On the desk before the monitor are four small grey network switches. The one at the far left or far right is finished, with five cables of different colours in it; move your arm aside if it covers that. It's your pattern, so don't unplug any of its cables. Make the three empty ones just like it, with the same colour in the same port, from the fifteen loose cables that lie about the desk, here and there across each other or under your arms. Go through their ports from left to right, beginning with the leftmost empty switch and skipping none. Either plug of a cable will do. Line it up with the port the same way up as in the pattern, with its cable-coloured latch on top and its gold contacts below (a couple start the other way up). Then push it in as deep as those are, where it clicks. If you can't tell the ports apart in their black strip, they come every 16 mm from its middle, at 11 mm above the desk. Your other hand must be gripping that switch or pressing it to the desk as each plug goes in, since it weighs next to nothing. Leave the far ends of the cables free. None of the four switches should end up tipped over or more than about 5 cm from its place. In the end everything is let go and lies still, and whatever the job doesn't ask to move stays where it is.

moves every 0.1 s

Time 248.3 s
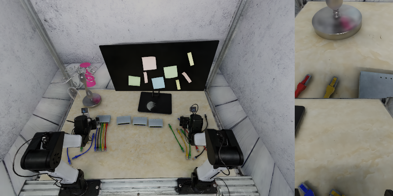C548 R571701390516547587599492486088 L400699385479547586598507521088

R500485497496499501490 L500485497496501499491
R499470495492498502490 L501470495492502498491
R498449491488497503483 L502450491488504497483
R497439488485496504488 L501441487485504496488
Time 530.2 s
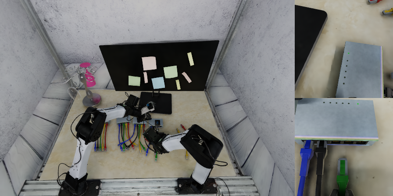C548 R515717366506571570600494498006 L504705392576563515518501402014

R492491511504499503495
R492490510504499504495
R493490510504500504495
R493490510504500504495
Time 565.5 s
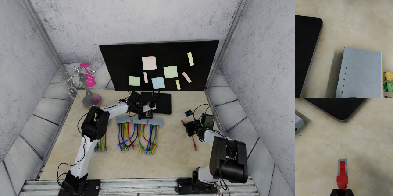C548 R559700377465565568588496548006 L508705394578563505506501400014

R486435486496516501495
R481445479494518502495
R479450475493519501495
R480461474494519501495
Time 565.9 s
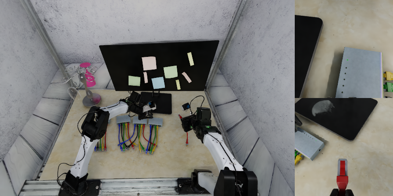C548 R549680372471565570591497541006 L508705394578563505506501400014

R483469476495519500495
R485480477496519500495
R484483478497518500495
R482485480500519500495
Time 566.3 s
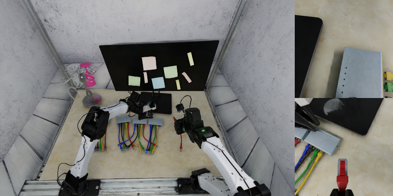C548 R538675363476570567594499534006 L508705394578563505506501400014

R481484481502519500495
R481487482503520500495
R483488484504521500495
R483491487506522501495
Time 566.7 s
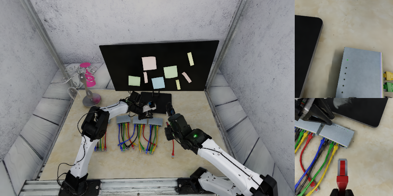C548 R527675354482572567596498528006 L508705394578563505506501400014

R482496489506522501495
R482502492506522501495
R482504495507521502495
R485510501508521503495
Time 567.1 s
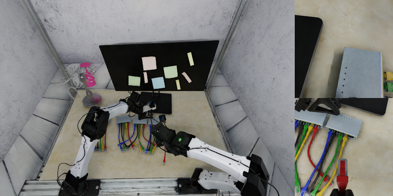C548 R518681347492574567598494518006 L508705394578563505506501400014

R488515506509520504495
R494520514509519505495
R497524519510517505495
R502528522509515504495
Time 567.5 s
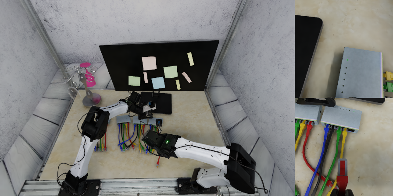C548 R515691348502574567600493505006 L508705394578563505506501400014

R503529524509514504495
R504527527510513505495
R503527528510513505495
R503526529510512504495
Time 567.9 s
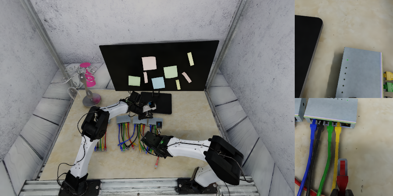C548 R517704353509574567600493495006 L508705394578563505506501400014

R502524530510511504495
R502513524510509504495
R502508524509507504495
R502504525509505503495
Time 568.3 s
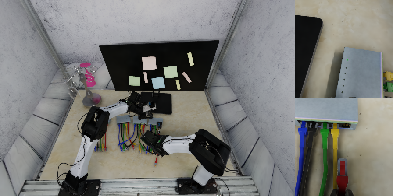C548 R517712358511573567599495489006 L508705394578563505506501400014

R505506525508504502495
R504505521507503501495
R503501518506501501495
R502499515506501500495
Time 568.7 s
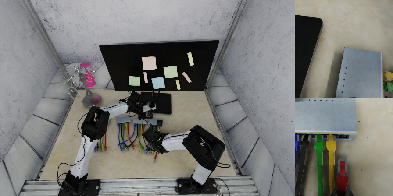C548 R518715365512571569599497486006 L508705394578563505506501400014

R502498514505501500495
R502499513504501500495
R502498514504501500495
R501497515504501501495
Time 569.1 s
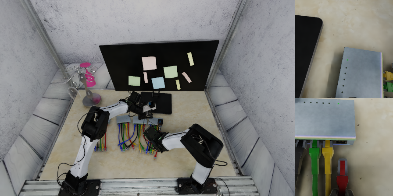C548 R519717367513571569599496486006 L508705394578563505506501400014

R499495514505501501495
R498493512505501501495
R497492510505501501495
R497492509505501501495
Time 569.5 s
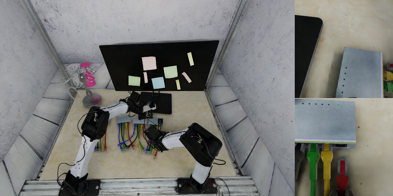C548 R519717368512571569599496487006 L508705394578563505506501400014

R498492508505501501495
R498492508505501501495
R499493507505501501495
R500494505504502501495
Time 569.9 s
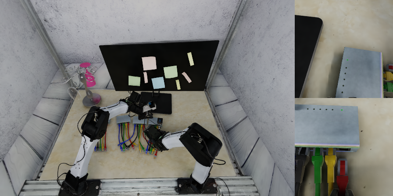C548 R518717369511570570599497487006 L508705394578563505506501400014

R501496504503502500495
R502497502
R502498501
hold
